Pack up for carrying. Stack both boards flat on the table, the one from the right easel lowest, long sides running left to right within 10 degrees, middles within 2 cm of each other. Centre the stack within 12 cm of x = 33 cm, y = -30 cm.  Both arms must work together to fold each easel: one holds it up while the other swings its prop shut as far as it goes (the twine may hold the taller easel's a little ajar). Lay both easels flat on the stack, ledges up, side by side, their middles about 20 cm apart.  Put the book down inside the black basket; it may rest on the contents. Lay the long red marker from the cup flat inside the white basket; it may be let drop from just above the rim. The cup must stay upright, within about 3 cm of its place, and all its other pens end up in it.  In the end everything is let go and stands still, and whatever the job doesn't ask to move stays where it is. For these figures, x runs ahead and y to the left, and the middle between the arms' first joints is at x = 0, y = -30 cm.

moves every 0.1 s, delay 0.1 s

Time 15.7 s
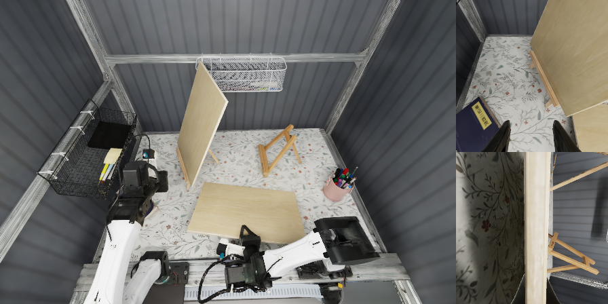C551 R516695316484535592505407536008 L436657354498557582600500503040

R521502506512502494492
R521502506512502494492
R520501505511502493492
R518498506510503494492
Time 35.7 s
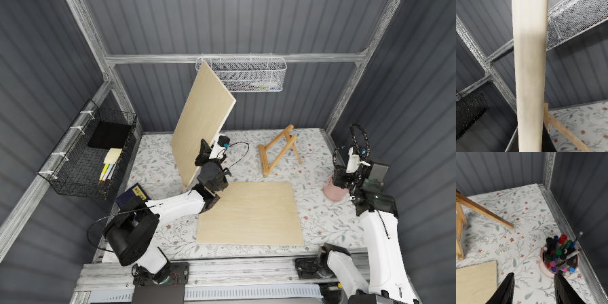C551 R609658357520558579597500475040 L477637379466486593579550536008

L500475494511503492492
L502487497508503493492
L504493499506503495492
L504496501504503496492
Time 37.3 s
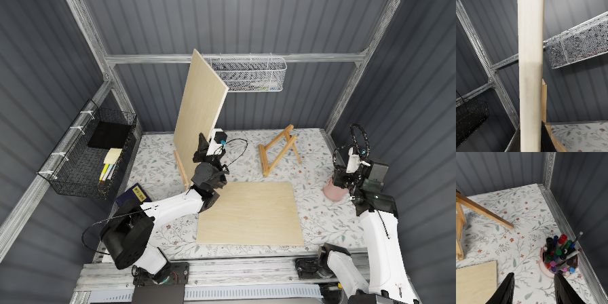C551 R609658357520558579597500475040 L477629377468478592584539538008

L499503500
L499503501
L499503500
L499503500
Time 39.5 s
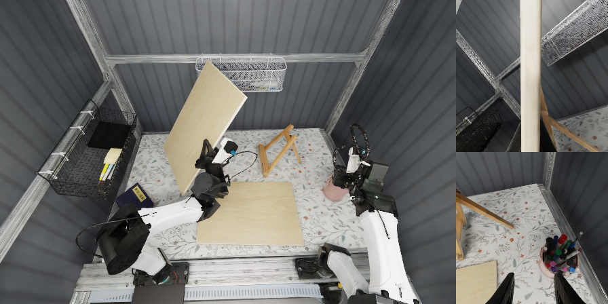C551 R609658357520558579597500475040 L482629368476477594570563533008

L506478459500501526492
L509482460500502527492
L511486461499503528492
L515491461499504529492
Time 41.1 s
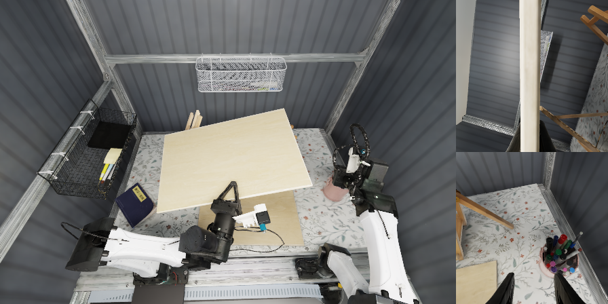C551 R609658357520558579597500475040 L506628324525485596519598510008

L527525478498505517492
L530529474497505515492
L525522479498505513492
L523523481497504509492
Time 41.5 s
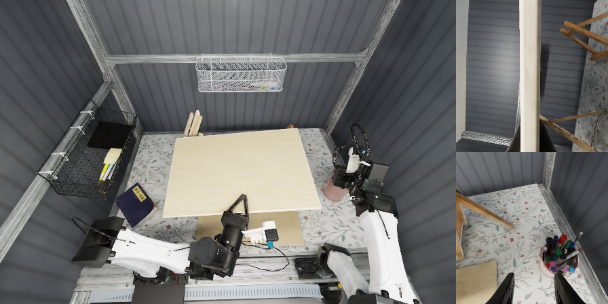C551 R609658357520558579597500475040 L514636316533491594508599507008

L521525483496503504492
L524530481494503501492
L519526485495502502492
L515529489494501500492
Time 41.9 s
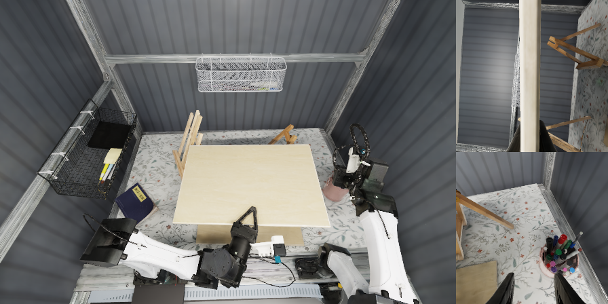C551 R609658357520558579597500475040 L521644311539495592507600503008

L512532495493499496492
L513539495491498494492
L509534497493497497492
L504536502493496497492
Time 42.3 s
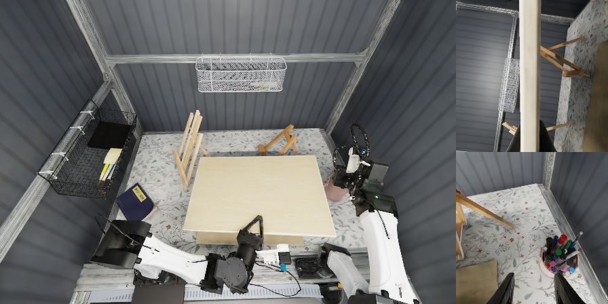C551 R609658357520558579597500475040 L526654308542499591513599495008

L499538507493494496492
L496546512493492496492
L493540512495491500492
L488541516496490503492
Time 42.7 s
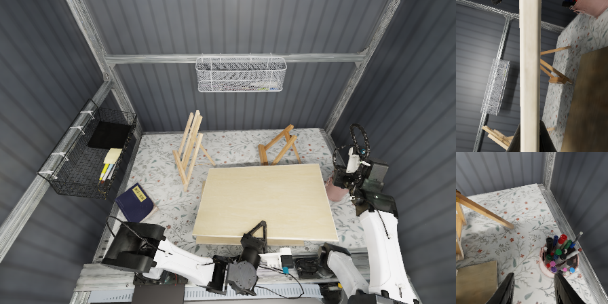C551 R609658357520558579597500475040 L530664308545503589520597487008

L485539518496490504492
L483544522497489505492
L481537519499488507492
L481535518500490510492
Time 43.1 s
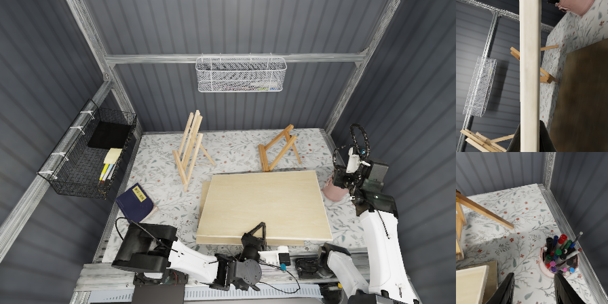C551 R609658357520558579597500475040 L531676311546509588520596480008

L481528516500491509492
L482525517501491509492
L480525517502490510492
L479519515504489510492
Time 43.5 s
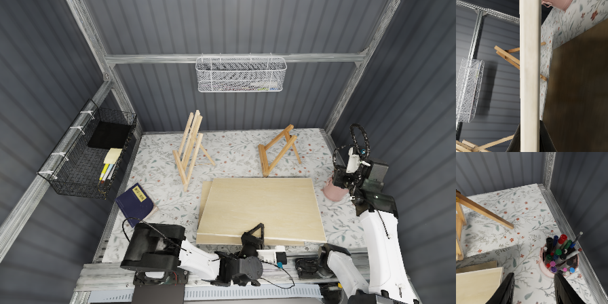C551 R609658357520558579597500475040 L532685314548516586514596475008

L479514514504489509492
L479510514505489508492
L478508515505488507492
L477508515506488508492
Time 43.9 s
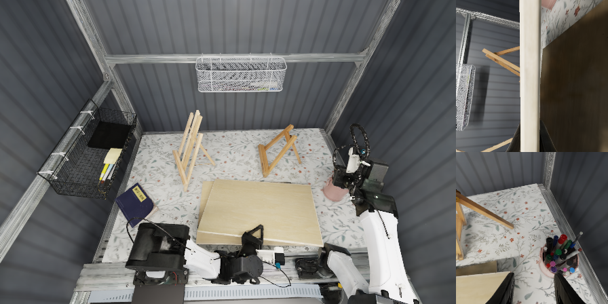C551 R609658357520558579597500475040 L532691314550521584507596472008

L477508516506488508492
L477507516506487508492
L477507516507487508492
L477506514507488508492
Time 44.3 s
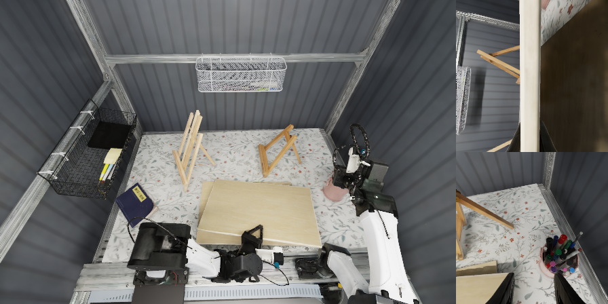C551 R609658357520558579597500475040 L532693315551523583505595470008

L477506514507488507492
L478504513507488506492
L479499513507486504492
L479496514507486503492
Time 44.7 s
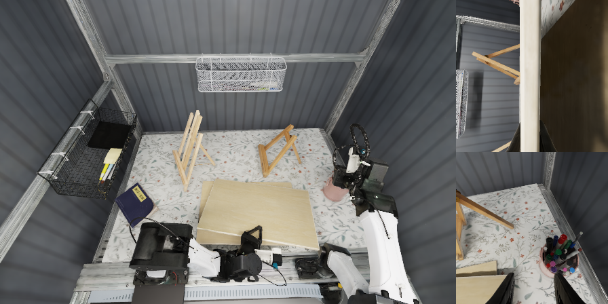C551 R609658357520558579597500475040 L531696315551526582499596471008

L479495514507486502492
L479495514507486502492
L480495514507486502492
L480495513507486502492
L481493512506487501492
L483492510506488500492
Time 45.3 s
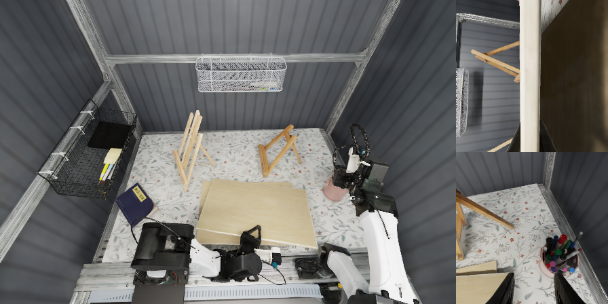C551 R609658357520558579597500475040 L530696316549525584499596472008

L486492509505490500492
L489493507504492500492
L492494505503494500492
L495496503502496500492
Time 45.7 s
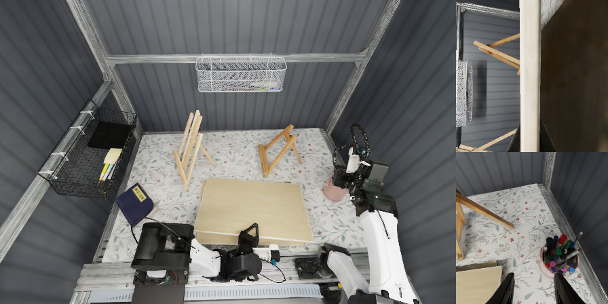C551 R609658357520558579597500475040 L527695318543523587500597475008

L497497502
L499498500
hold
hold
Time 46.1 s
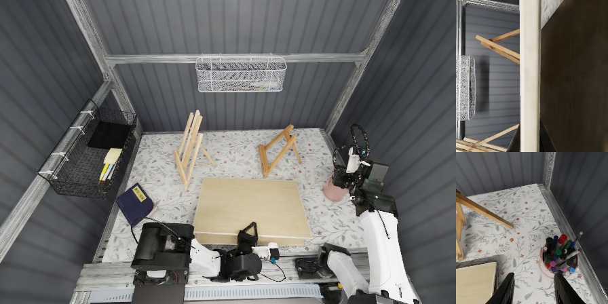C551 R609658357520558579597500475040 L526695319540521589501597477008

hold
hold
L502498499
L502498499
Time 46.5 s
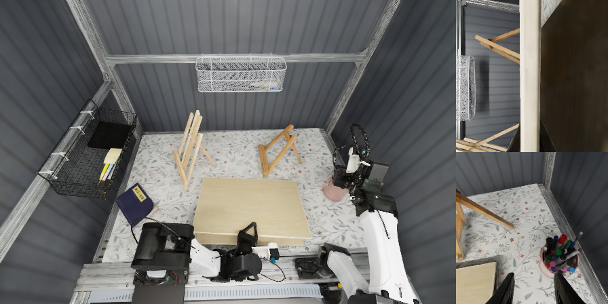C551 R609658357520558579597500475040 L526695319540521589500597477008

L502498499
L502498500
L502498500
L502504498501500499492
L503511497502499499492
L502510498
L502516498503498500492
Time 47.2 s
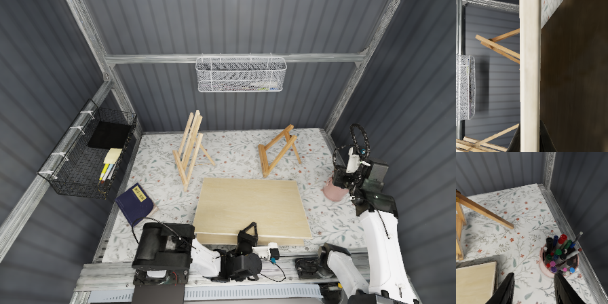C551 R609658357520558579597500475040 L526696319540521589501597477008

L501516498503498501492
L501516497503497501492
L500512498503498501492
L500509498503498500492
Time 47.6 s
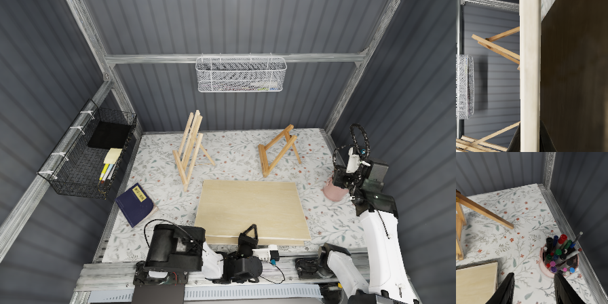C551 R609658357520558579597500475040 L526700318539520590501598478008

L501509499503497500492
L500511498503497501492
L500514498503497502492
L500513498503498502492
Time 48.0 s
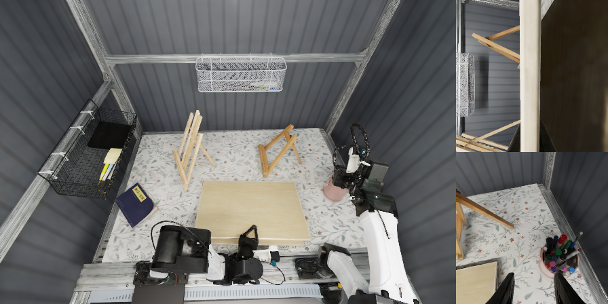C551 R609658357520558579597500475040 L527701318537518591502598480008

L500510499502498501492
L500507499
L500505499
L500506499
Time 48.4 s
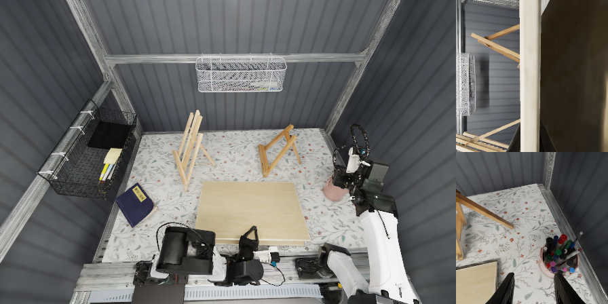C551 R609658357520558579597500475040 L527702317536517592502598481008

L499507499
L499507499
L499505499
L499502500
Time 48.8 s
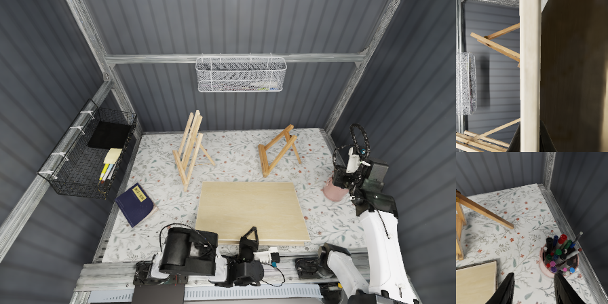C551 R609658357520558579597500475040 L527704317535517592501598482008

hold
hold
hold
hold
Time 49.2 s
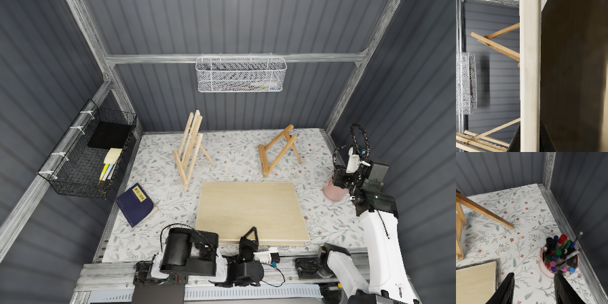C551 R609658357520558579597500475040 L527704317535516592501598482008

L500499500500501500514
L500496501500501500510
L500500501492501501520
L501505500483503502510
L501509499475504503526
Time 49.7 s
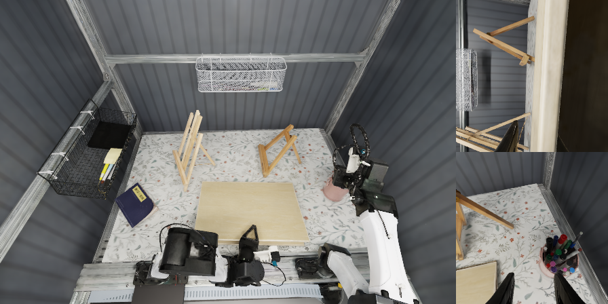C551 R609658357520558579597500475040 L526702318533516593504598482027

L501516498470505503520
L500527496466507506516
L496535494464507509506
L494537490464507509500
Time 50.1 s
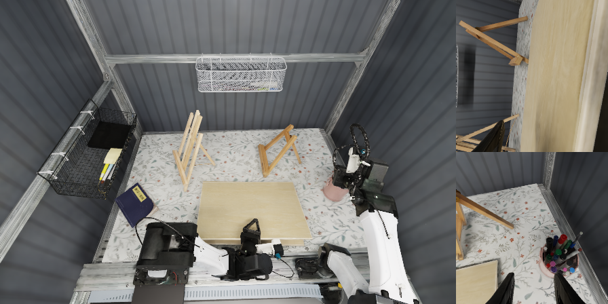C551 R609658357520558579597500475040 L528699319534532588509592463054

L492534486465506508500
L491529478473505507500
L490523470480505507500
L490519474485504506500
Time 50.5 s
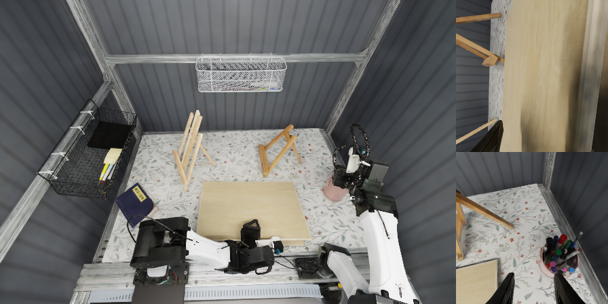C551 R609658357520558579597500475040 L528704318535551578506582444056

L491515474488504506500
L491511478489502505500
L492509478491502505500
L492509482492502505500
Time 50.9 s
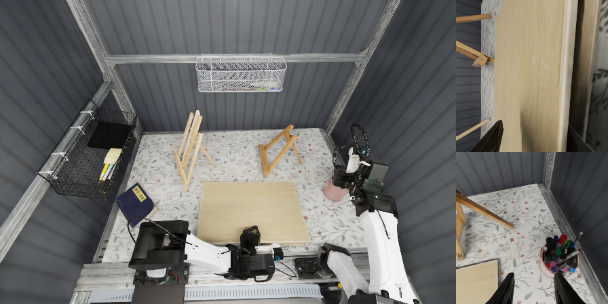C551 R609658357520558579597500475040 L528706312536555575504579439056

L491508486493501505500
L490508488493500505500
L490508488494500505500
L489508486494501506500
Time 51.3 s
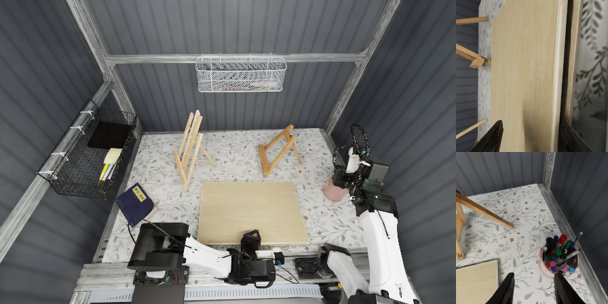C551 R609658357520558579597500475040 L529707309537556574505578438056

L489508487494501506500
L487511490494501508500
L482517491494502511500
L481521492493502513500
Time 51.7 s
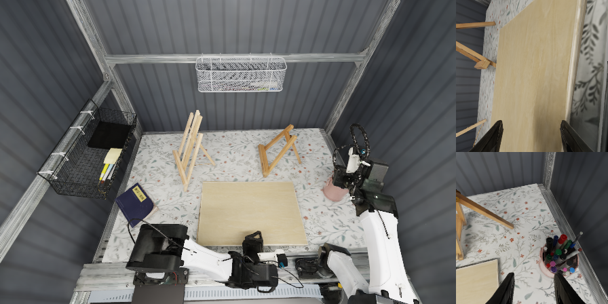C551 R609658357520558579597500475040 L531703307540553575511578439056

L480522493493503514500
L481522493493503514500
L481522493493504514500
L482521493493504513500
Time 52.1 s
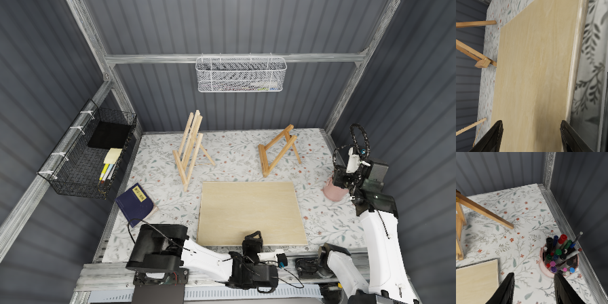C551 R609658357520558579597500475040 L530703307539553575511578439056

L484520493494503512500
L485517494495503511500
L487515496497502509500
L489511497498502507500
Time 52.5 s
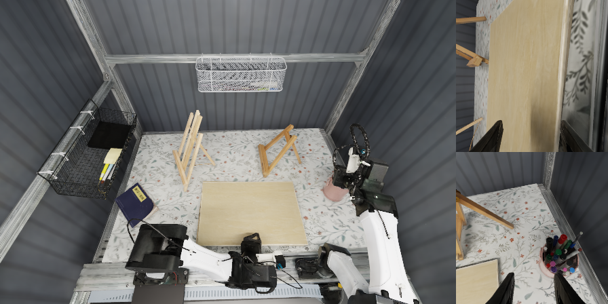C551 R609658357520558579597500475040 L528706305537559572505576435056

L493506499499501504500
L497502500
hold
L501498501
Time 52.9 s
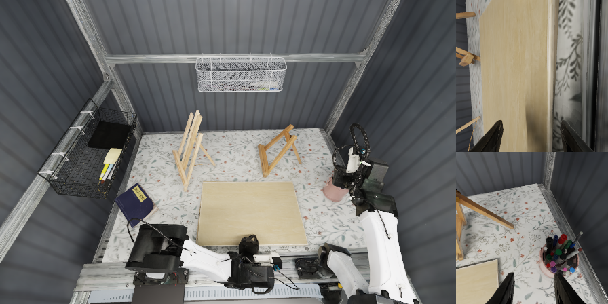C551 R609658357520558579597500475040 L526709305535562570500575433056

L501498500
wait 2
L500485494
L499471488
L487459510503490494500
L476453536505479489500
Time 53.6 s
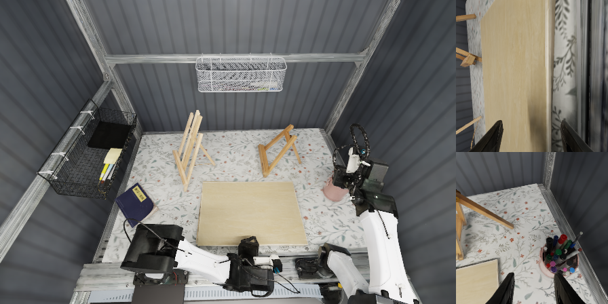C551 R609658357520558579597500475040 L525705302536563569500574433056

L461456560507470486500
L454459570508466486500
L452462569509465485495
L451463566510466485495
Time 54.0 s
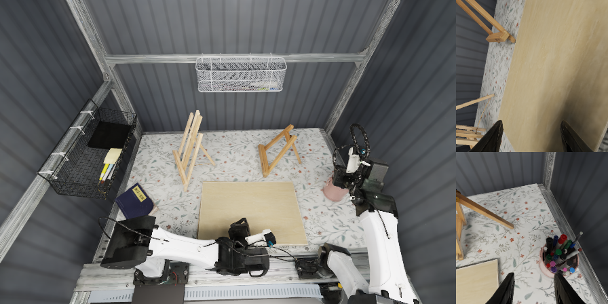C551 R609658357520558579597500475040 L516690318525555580530574440055

L452464564510466485493
L453463562510466484495
L454461561510467483495
L457457561511467482500
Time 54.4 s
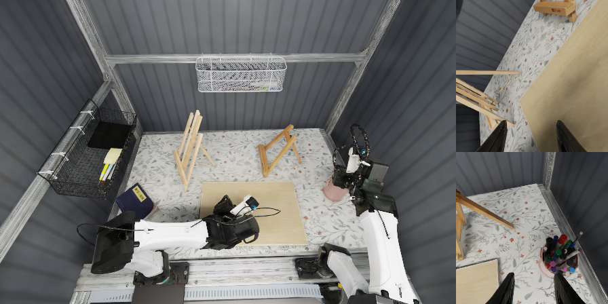C551 R609658357520558579597500475040 L500680339502546589560571462047

L458453561513468480500
L458452560514469479500
L458453560515470479500
L458453561516470478500
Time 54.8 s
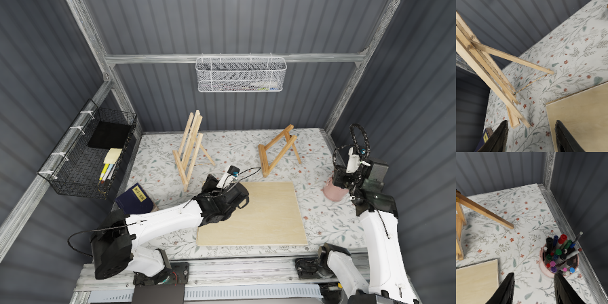C551 R609658357520558579597500475040 L485668358478538590580560494045

L466460554516475481500
L472470547514479484500
L485483529509487490500
L495490517506493494500
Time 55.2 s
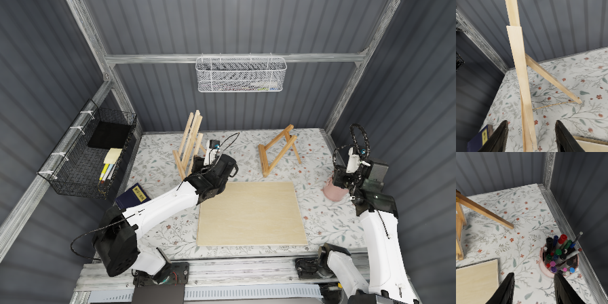C551 R609658357520558579597500475040 L472656373462532587587543523045

L500494509504497497500
L501496507503497498500
L502497506502498499500
L502497506502498499500
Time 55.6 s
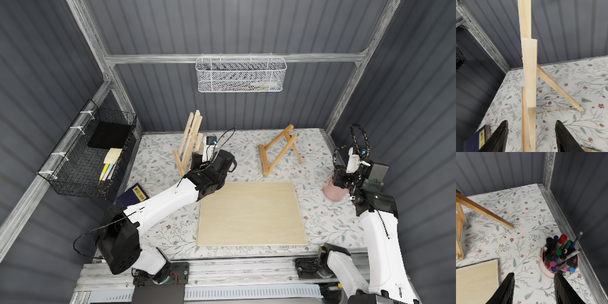C551 R609658357520558579597500475040 L471655375460531586588539527045

L501498505
L500498504
L499498503
L499498502
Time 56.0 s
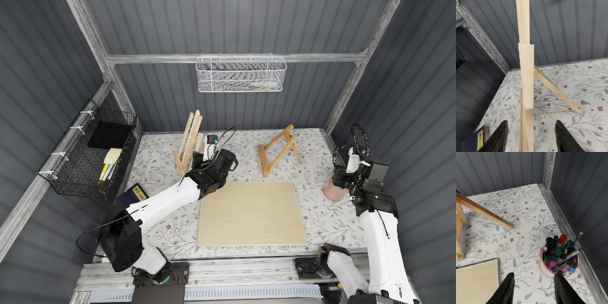C551 R609658357520558579597500475040 L472654376459530586588538528045

hold
hold
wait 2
L496503510500498500500
L492505518501497500500
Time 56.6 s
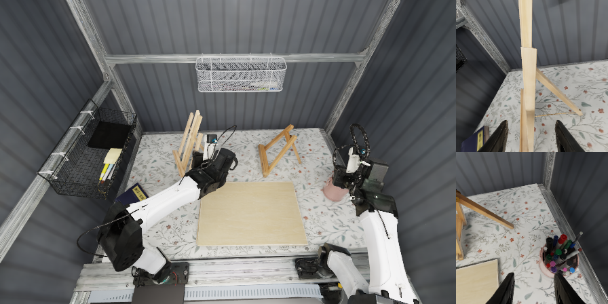C551 R609658357520558579597500475040 L472654377459530586588538529045

L491506520501497500500
L493506517500498500500
L497505514
L498505513499501500500
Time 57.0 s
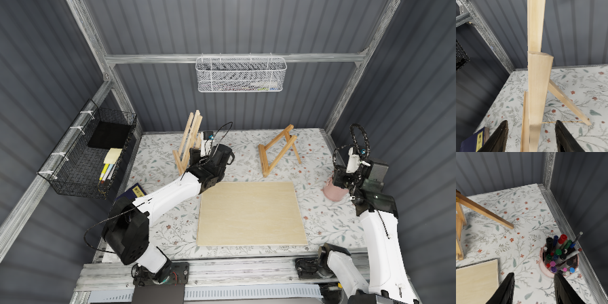C551 R609658357520558579597500475040 L467656382453529584586537535045

L499505511499501500500
L501504510
L502504509
L501504508498502500500
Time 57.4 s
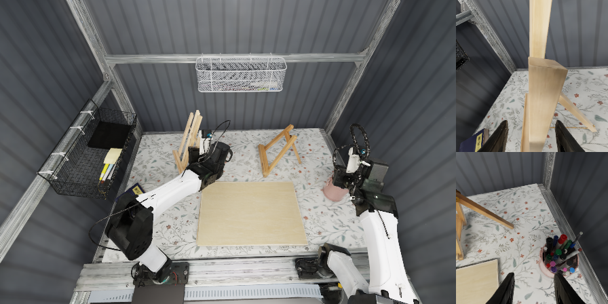C551 R609658357520558579597500475040 L465657385451528583585537538045

L500505508498502500500
L501504506498503501500
L503504503498503501500
L504504501498503501500
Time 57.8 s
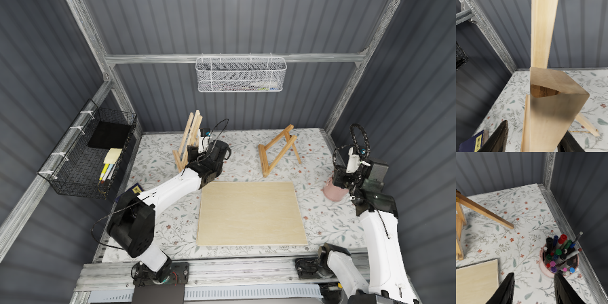C551 R609658357520558579597500475040 L464658387450528582584537539045

L504505501498503501460
L504505501498503501460
L504505501498503501477
L503505500498503500490
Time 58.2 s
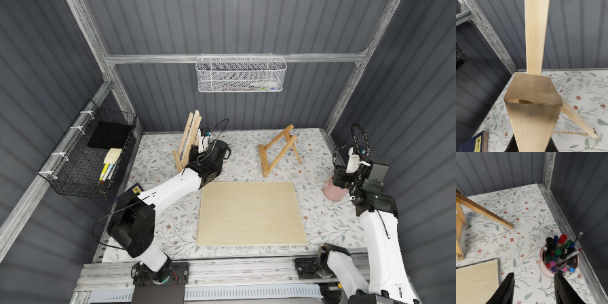C551 R609658357520558579597500475040 L464657388451528582585537538011

L503505500498502500490
L502505499498502501490
L501505499
L501505499
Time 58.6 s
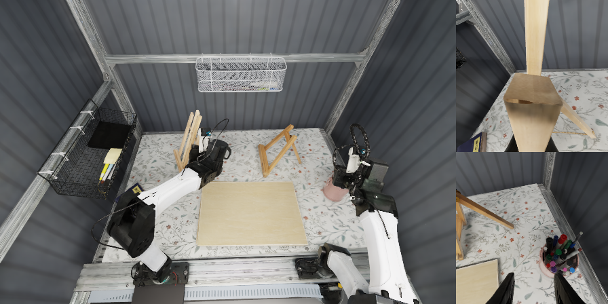C551 R609658357520558579597500475040 L465657388452528583585537537011

L501505498
L500505498
L500505498
L499504498
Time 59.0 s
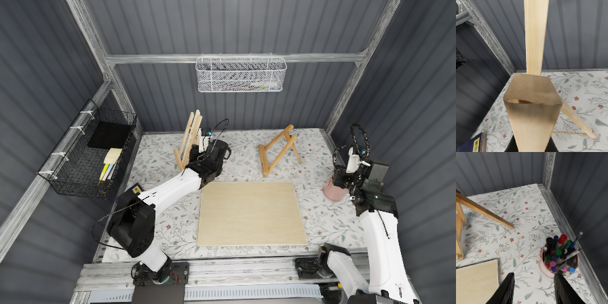C551 R609658357520558579597500475040 L465657388452528583585537537011

L499504498
L499504498
L499504498
L499504498
L499503498
L500503499
L500503499
L500503499
L500503499
L500502499
L499502499
L499502499
L500502500
